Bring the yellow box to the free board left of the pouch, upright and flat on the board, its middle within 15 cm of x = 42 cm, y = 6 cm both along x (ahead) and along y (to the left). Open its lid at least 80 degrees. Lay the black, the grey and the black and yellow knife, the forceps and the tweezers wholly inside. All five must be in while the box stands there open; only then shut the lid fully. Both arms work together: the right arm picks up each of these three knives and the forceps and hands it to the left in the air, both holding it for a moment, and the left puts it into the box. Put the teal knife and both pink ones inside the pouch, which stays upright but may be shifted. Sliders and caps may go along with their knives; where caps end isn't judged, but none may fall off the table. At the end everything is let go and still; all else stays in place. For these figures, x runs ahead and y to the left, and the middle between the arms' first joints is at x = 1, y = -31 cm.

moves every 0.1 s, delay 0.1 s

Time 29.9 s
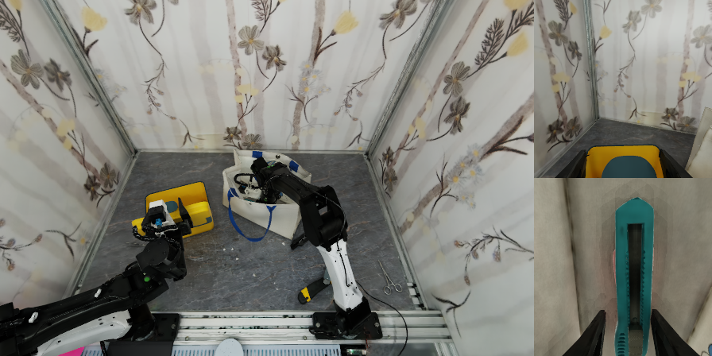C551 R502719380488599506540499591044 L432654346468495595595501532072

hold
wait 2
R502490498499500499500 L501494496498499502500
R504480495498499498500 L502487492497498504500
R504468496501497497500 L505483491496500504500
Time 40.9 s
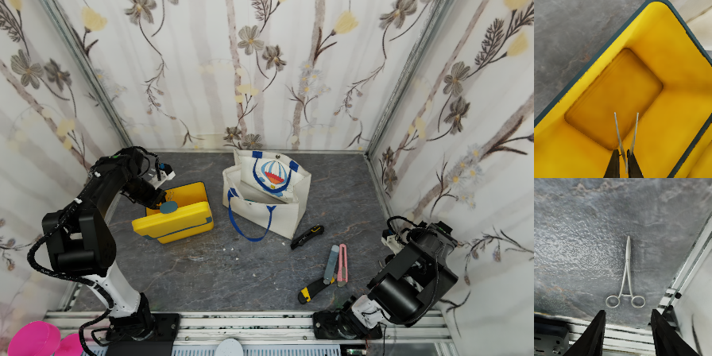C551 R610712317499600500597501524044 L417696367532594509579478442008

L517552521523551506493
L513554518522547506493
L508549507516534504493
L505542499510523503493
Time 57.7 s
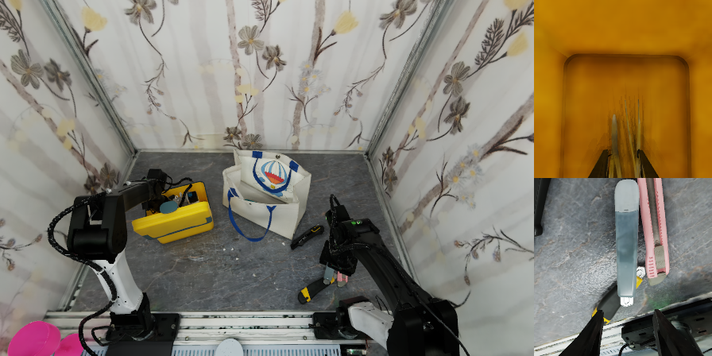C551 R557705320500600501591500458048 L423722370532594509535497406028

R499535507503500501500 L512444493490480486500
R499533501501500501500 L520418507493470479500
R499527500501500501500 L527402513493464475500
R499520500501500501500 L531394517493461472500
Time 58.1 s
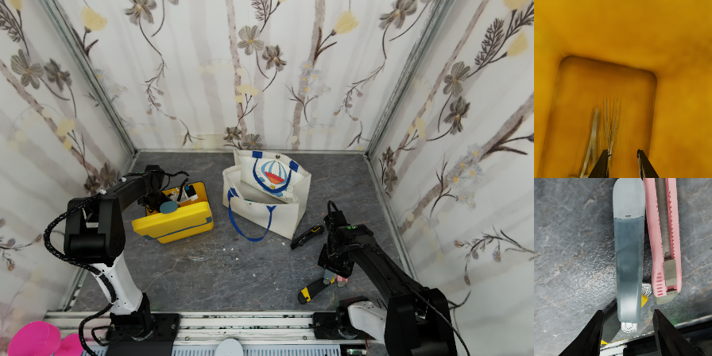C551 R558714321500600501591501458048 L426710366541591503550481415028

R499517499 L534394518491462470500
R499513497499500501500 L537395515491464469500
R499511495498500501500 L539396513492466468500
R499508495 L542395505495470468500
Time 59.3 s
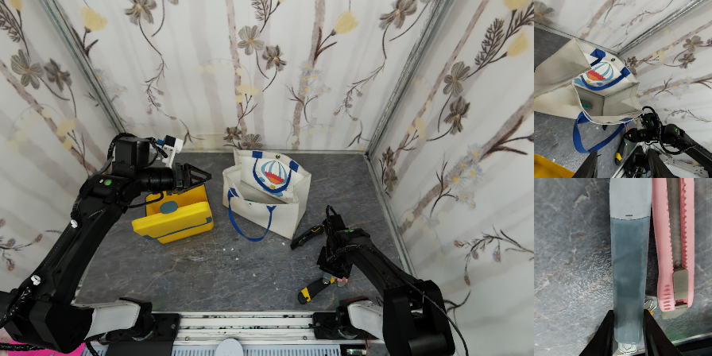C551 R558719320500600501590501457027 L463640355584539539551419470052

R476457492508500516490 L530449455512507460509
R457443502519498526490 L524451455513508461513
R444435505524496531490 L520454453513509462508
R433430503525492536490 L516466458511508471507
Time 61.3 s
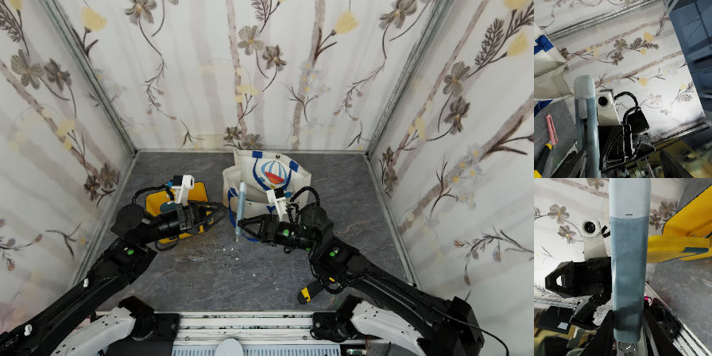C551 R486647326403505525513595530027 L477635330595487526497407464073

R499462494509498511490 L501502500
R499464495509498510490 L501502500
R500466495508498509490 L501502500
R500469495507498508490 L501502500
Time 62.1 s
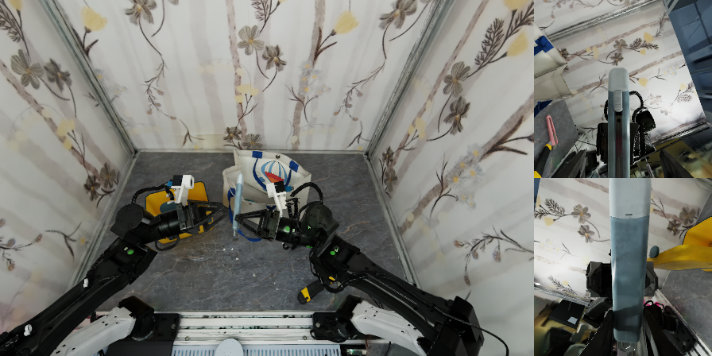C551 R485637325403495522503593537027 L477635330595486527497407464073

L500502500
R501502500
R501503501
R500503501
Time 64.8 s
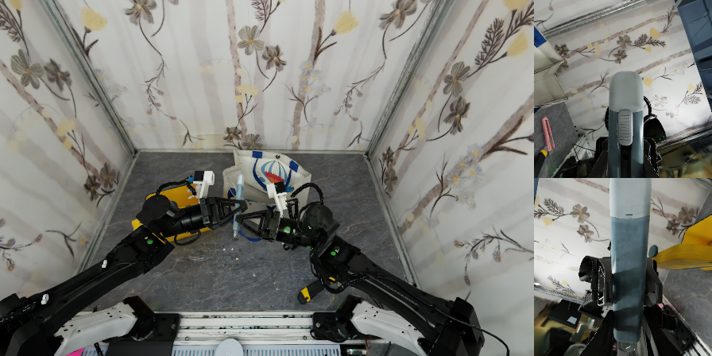C551 R485638325403496522504593537027 L490636333596489526499406465028

R500497499 L500497500
R500497500 L499497500
R500497500 L499497500
R500497500 L499497500
R500498499 L499497500
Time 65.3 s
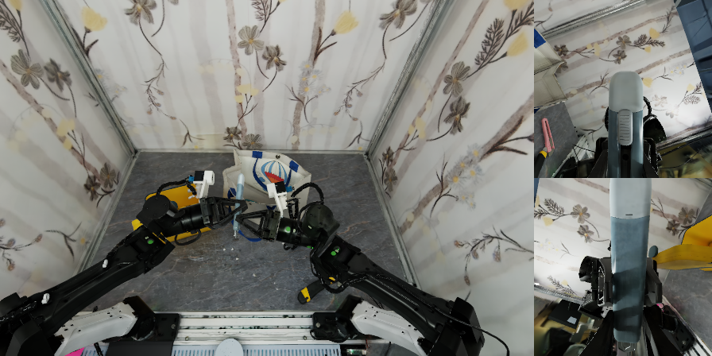C551 R486638325403495523504593537027 L490636333596489526499406465028

L499498500
hold
hold
R500499499500500501530
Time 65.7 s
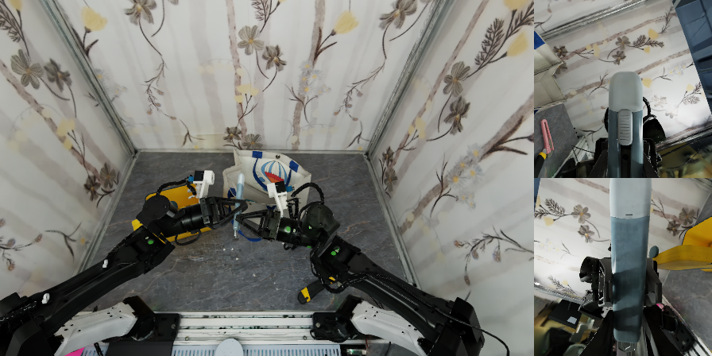C551 R486637325403495523504593537027 L490635333596488526498407464028

R500499499500500501530
R500500500499500500525
R499507501497500498500 L501505498499502502490
R498510501496500497500 L501507498499502503490
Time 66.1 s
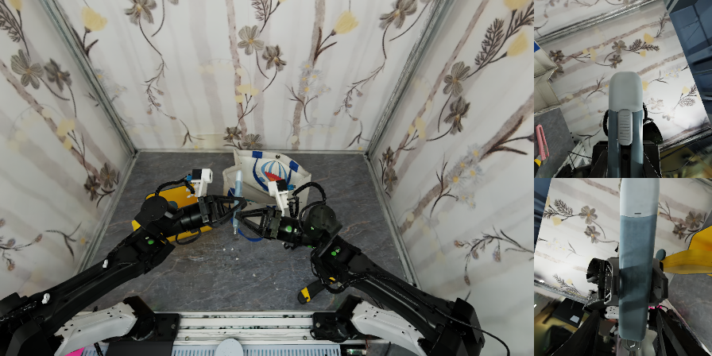C551 R486635325403491522500592540055 L489633334595485528496407463028

R498510501496500496500 L501507498499502503490
R508520500493500493500 L501507498499502503490
R518528498490501490500 L501507499499502503490
R532539497483507484500 L495521498498503515490
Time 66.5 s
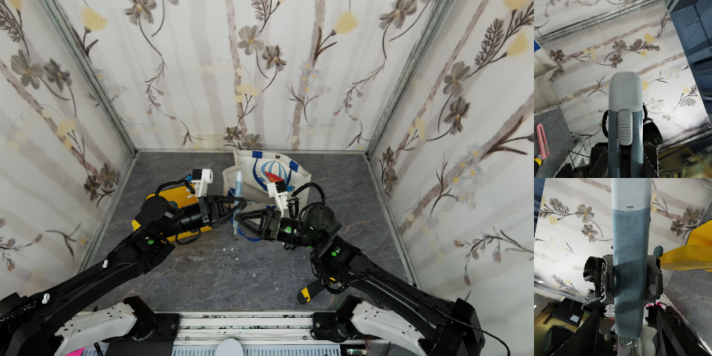C551 R487637324403494522503593537055 L489634334595486528496407464028

R541547498477513478500 L488534497498505526490
R546559496473517473500 L474526511500503531490
R550570498469521469500 L463511523504502530490
R554574497468523467500 L454501539506501528490
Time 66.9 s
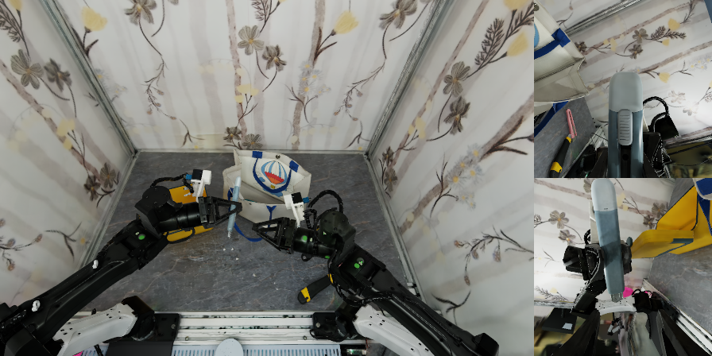C551 R500650321407519532525596515055 L482639338596509528519409464028

R558573496469524466500 L451502548505501527490
R559570494469524466500 L447513553505501528490
R560567492470524466500 L444520553506502528490
R559564491470524467500 L443534545508506530490
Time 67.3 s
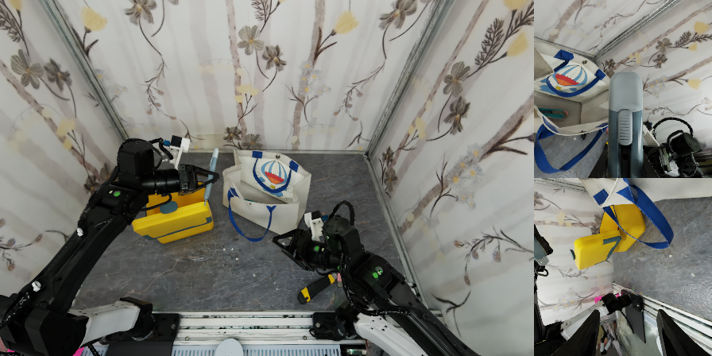C551 R513666320423551539549586486055 L467636357589529536542419460028

R559562491470524467500 L444545538510509532490
R558559491470524468500 L447560523511513533490
R558556490471524468500 L449569513511516534490
R557553490472524469500 L451575503511520534490
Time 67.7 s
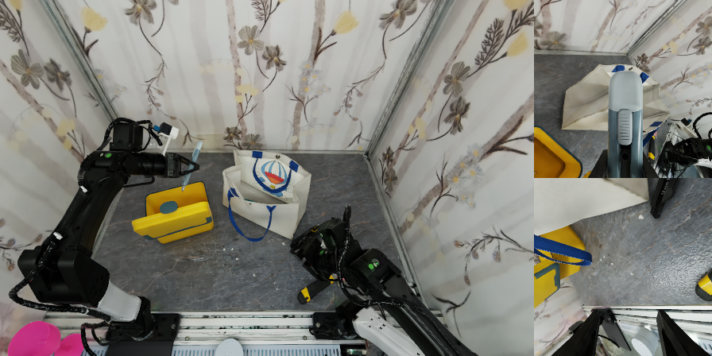C551 R529685319452581534564558451055 L448649373578551536563440451028

R556551489473523469500 L452577499511523534490
R553549488474522471500 L452580496510525533490
R550548485474520473500 L453586492507526533490
R541537485479516479500 L459588491504527531490
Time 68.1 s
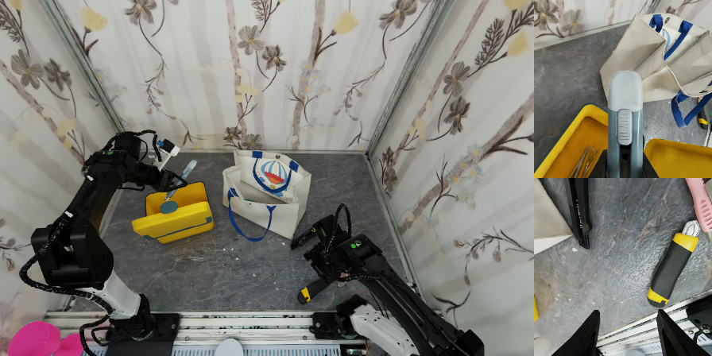C551 R542701318482597517562524425055 L433671374564571530567468433028

R532527485483512484500 L465585491503528530490
R521514488490507490500 L474578495504527527490
R515506491494504493500 L481572497505525524490
R512504492495502494500 L489565498505522521490
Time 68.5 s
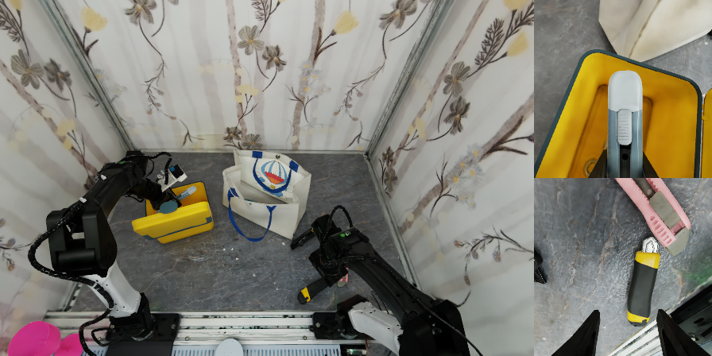C551 R549709316495600503555505417055 L423699371546587517552489416028

R511503492496502494500 L495561499505520520490
R511503492496502494500 L502551493501516515490
R511503492496502495500 L505543487498511510490
R509503492495501495500 L502527489497506506490
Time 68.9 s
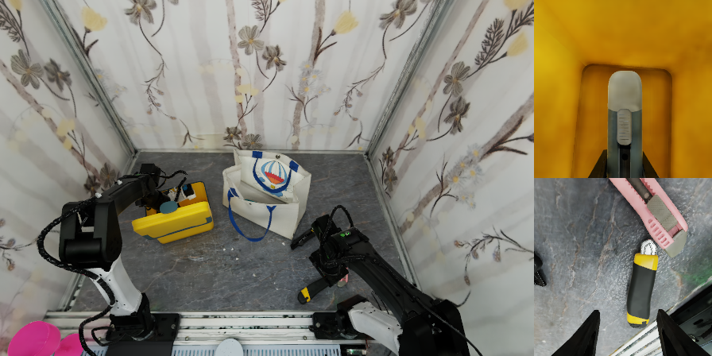C551 R550710316497600503554504416055 L423715369534593513538499407028

R507502492496501496500 L500517492497503503490
R504501494497500498500 L500510496497502502490
R502500497 L501509494496501501490
L501509492495501500516
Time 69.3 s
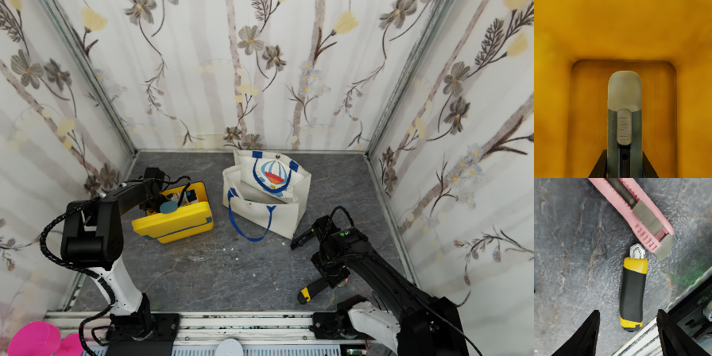C551 R552710315501600500553499416055 L423717370532594514536502407028

L502509491495501500516
L502508492495501500515
L501506493496501500500
L500504494
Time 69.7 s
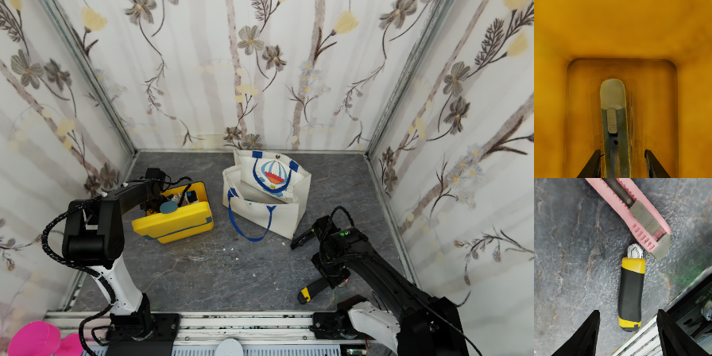C551 R552710314501600499553499415055 L423718369532594512535500406043

L500502495
L500500496
L500500497
hold
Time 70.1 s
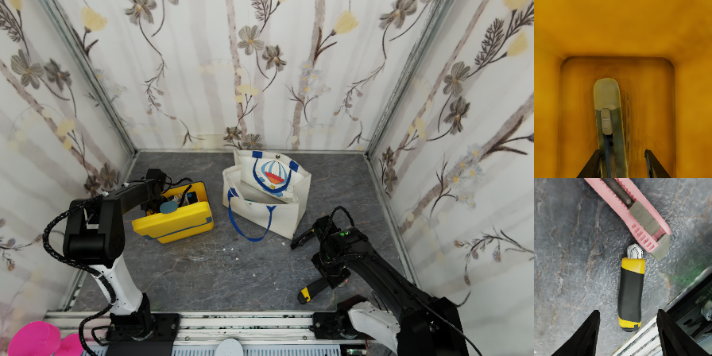C551 R552710314501600499553499415055 L423719368532594510535499406043

hold
hold
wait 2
R499508502502501501500 L499490501498498499500
R499515505505503502500 L499481501496497498500
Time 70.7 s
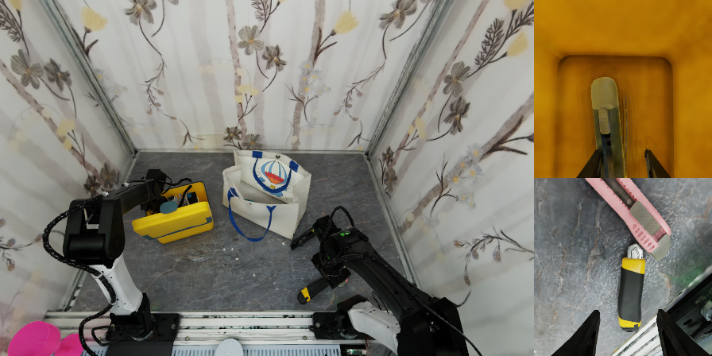C551 R552710314501600499553499416055 L423719368532594509535497406043

R499526505505503502500 L501466508497487494500
R497530509505502502500 L504455515499478490500
R497528508504502502500 L516442514497470484500
R497523507502502501500 L525428514495465479500
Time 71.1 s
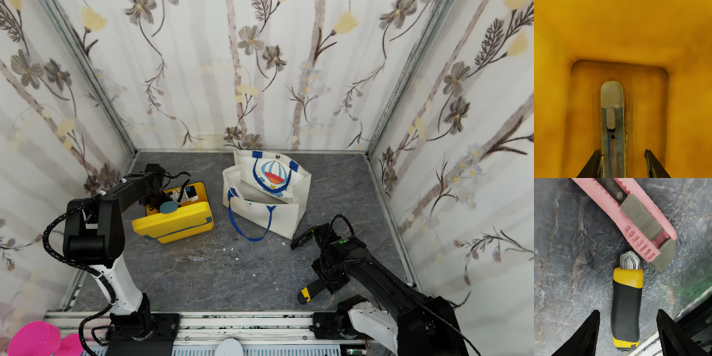C551 R553719312501600500553499415055 L424713369534594508543492410043

R497516507502502501500 L536413516494463475500
R497513506 L544407516493463472500
R498510503501501501500 L552406512492466469500
R499509501500501500500 L555407509491469468500
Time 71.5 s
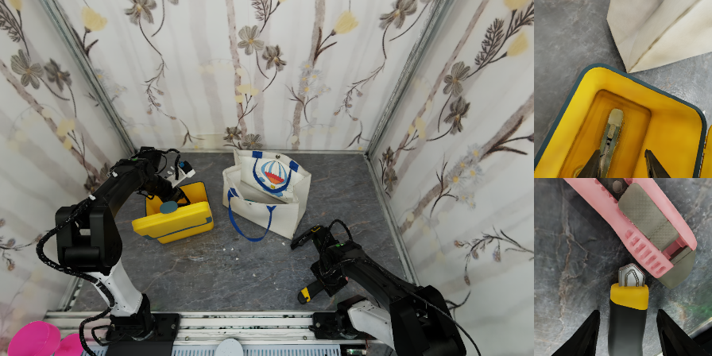C551 R553724312501600500553500415055 L432691375547586518568478430043

R499505501 L555406503492472467500
R498503502 L554404498494474467500
R498503502500501501460 L555401488497478466507
R499503502500501501460 L555397484502480464507
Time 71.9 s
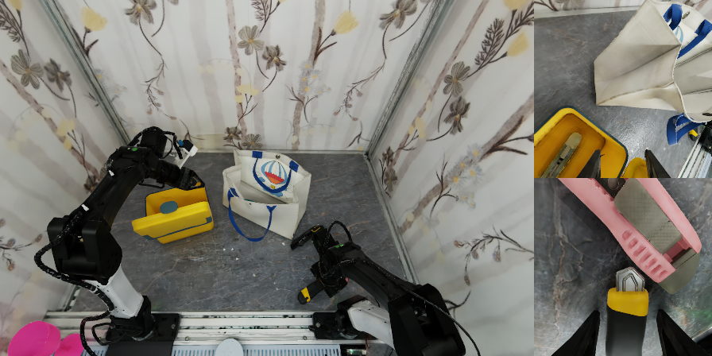C551 R553725313500600500553500415037 L451666374564572526574450455047

R499503500499501500463 L554396473505484459511
R499503500499501500466 L552400463505488455507
R500492494497499500466 L543418452503494453510
R500481489495497501466 L537429448504499452507
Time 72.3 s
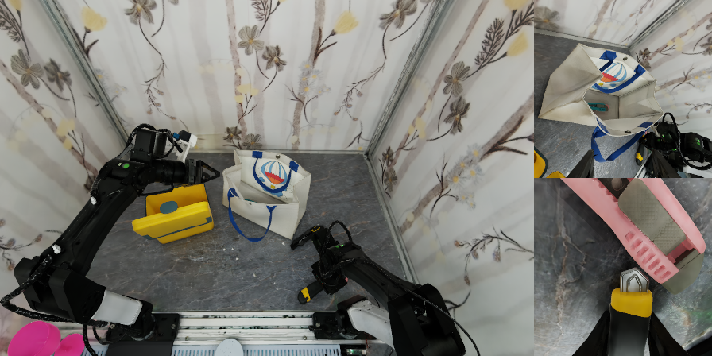C551 R553725313500600500552500415034 L466645363579549537561430463059

R490465495502490508490 L527444447504503454511
R478451506511483516490 L521448446506505456508
R459436521523477526490 L515452448507507459511
R447428527528474530490 L511455447508508460507
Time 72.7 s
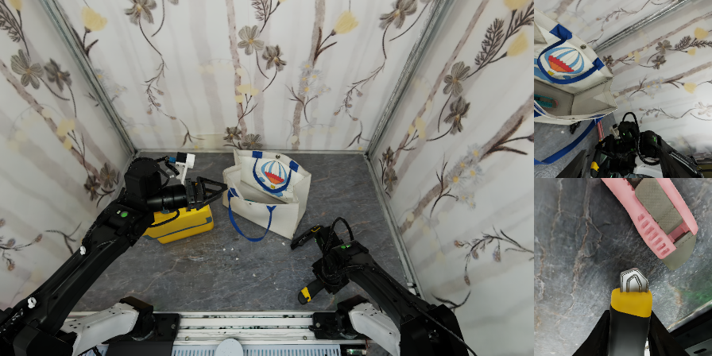C551 R549714314488599510561515422034 L475641344593515535526409469074

R438421530531472533490 L508468455506508469506
R433416531533471534490 L506480462505507477500
R431410532535471535490 L501478477506503485500
R430403533537471536490 L498475488508500489500
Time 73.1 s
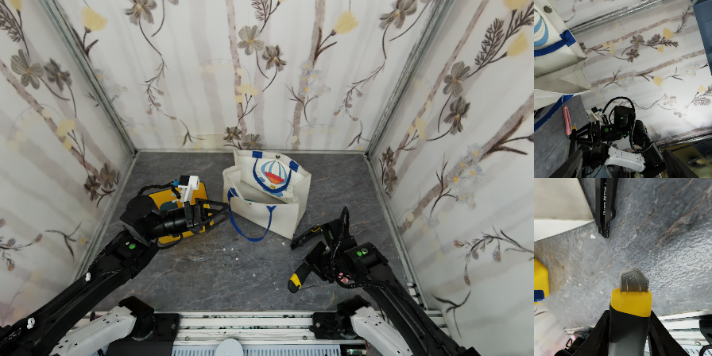C551 R533694322456585528567552447034 L479643331597497526505404472080

R430397531539470537490 L496471495509498491500
R430392529541470538490 L496473497509498492500
R431388525541469538490 L496476497508499493500
R433385522541468538490 L496478496507499494500
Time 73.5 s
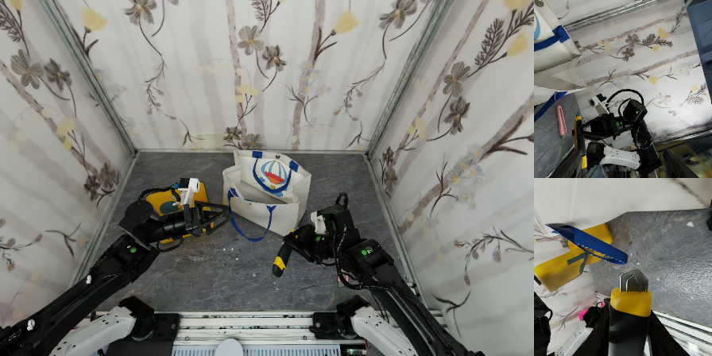C551 R515671330425556535554582482034 L479641331596494526502405470080

R436384519540468538490 L497481497507499495500
R439383514540468538490 L497485498505499496500
R445392510537470534490 L498491500503499497500
R452398506534472531490 L499496500
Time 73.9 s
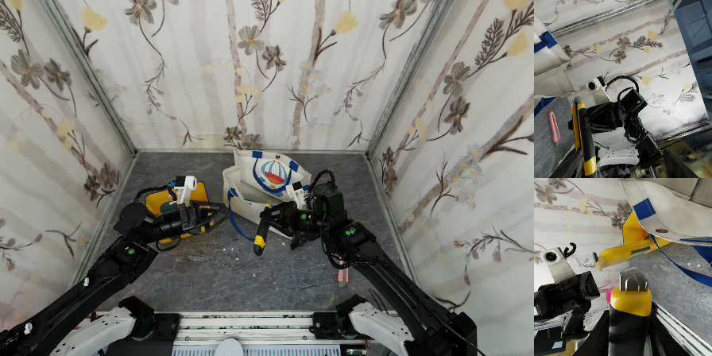C551 R499654338408529524532594509034 L478636330596489526498406465080

R463419505526479524490
R473438503520485518490
R485453497515490513490
R492460493513493510490
